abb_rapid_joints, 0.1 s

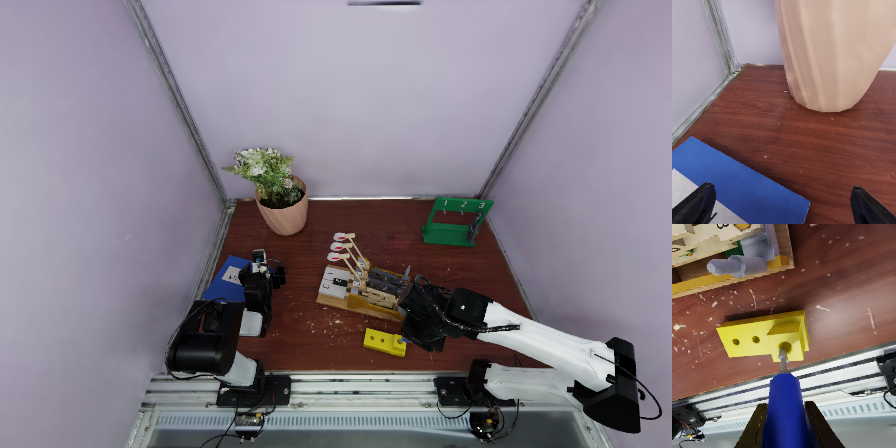R joints 59 64 55 -68 0 85, 108 -123 135, 11 18 -98, -44 -87 -21, 23. L joints -3 87 13 58 -14 1, 358 325 95, 94 19 -28, 17 -98 -8, 86. Camera -123 67 884, 64 1 -77, 0 -100 -1
T_ROB_R: MoveAbsJ [59.0,64.2,54.8,-67.7,0.0,85.0], vmax, fine, tool0;
T_ROB_R: g_MoveTo 22.9;
T_ROB_L: MoveAbsJ [-3.5,86.7,12.7,57.8,-13.7,1.1], vmax, fine, tool0;
T_ROB_L: g_MoveTo 86.2;

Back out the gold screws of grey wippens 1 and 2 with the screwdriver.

T_ROB_R: MoveAbsJ [59.3,57.9,52.5,-67.8,0.5,85.1], vmax, fine, tool0;
T_ROB_R: g_MoveTo 11.7;
